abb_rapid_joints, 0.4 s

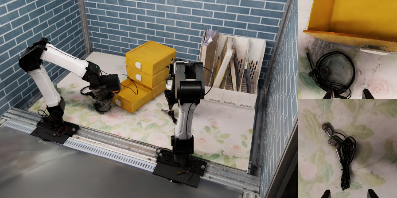R joints 22 83 56 -52 -2 -16, 256 -194 82, 15 11 -98, 61 -79 1, 42. L joints -64 77 44 -49 -31 -50, 181 137 76, 52 12 -84, -14 -96 -22, 32. Camera -777 -466 919, 75 29 -60, 36 -93 0
T_ROB_R: MoveAbsJ [22.5,83.0,56.1,-52.2,-2.2,-15.6], vmax, fine, tool0;
T_ROB_R: g_MoveTo 42.5;
T_ROB_L: MoveAbsJ [-64.1,77.2,44.3,-48.6,-31.5,-49.5], vmax, fine, tool0;
T_ROB_L: g_MoveTo 32.1;

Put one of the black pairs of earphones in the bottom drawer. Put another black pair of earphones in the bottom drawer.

T_ROB_R: MoveAbsJ [22.7,90.1,47.6,-38.1,-2.2,-15.3], vmax, fine, tool0;
T_ROB_L: MoveAbsJ [-58.2,85.0,37.0,-30.5,-30.3,-43.1], vmax, fine, tool0;
